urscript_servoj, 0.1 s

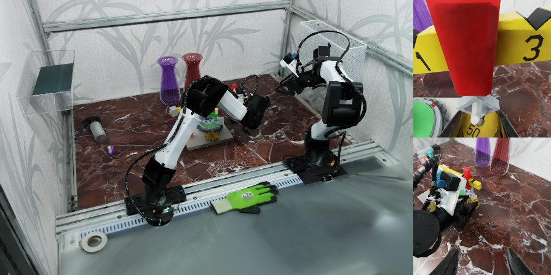R joints -24 49 46 -52 -52 -49, 235 -266 220, 64 58 -50, 67 -74 0, 51. L joints -67 132 84 11 -66 -33, 341 -115 84, 97 5 -26, 5 -100 -2, 38. Camera -805 397 861, 76 -26 -60, -32 -95 0
servoj([-0.4186, 0.8617, 0.8039, -0.9014, -0.9081, -0.8564]) # right
rq_move(116) # right
servoj([-1.1707, 2.2966, 1.4604, 0.1960, -1.1559, -0.5783]) # left
rq_move(153) # left

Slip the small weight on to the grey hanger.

rq_move(114) # right
servoj([-1.1744, 2.3174, 1.4520, 0.2370, -1.1631, -0.5645]) # left
rq_move(255) # left
